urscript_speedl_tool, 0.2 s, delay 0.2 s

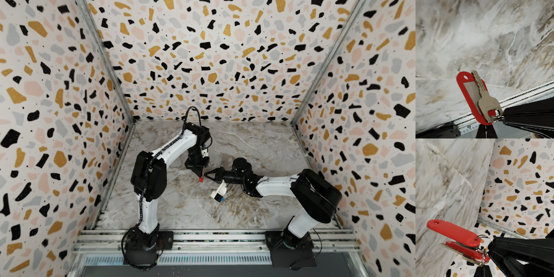R 14 739 396, -93 29 24, -34 -92 -19, 2. L -17 732 393, 18 93 -31, 94 -26 -24, 2. Camera 874, 2 76 64, 100 -3 0

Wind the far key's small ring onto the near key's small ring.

speedl(in_tool([0.001, -0.023, 0.002, -0.01, 0.02, 0.51]), a=5) # right
rq_move(255) # right
speedl(in_tool([-0.008, 0.000, 0.003, -0.03, 0.51, 0.00]), a=5) # left
rq_move(255) # left
